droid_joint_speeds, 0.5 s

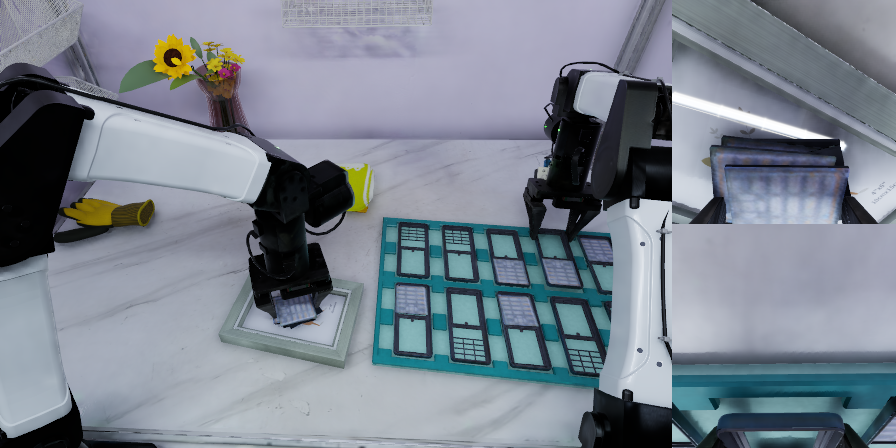R joints -9 143 125 -89 1 -4, 404 -376 29, -31 3 -95, -10 -100 0, 53. L joints -46 108 72 -53 0 -64, 234 61 35, 1 -1 -100, 31 -95 1, 60. Camera -148 -32 558, 73 5 -68, 5 -100 -2

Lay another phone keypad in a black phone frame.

[0.00, 0.00, -0.03, 0.03, 0.00, 0.00, 0.58, 0.00, 0.00, 0.00, 0.00, 0.00, 0.03, 0.37]
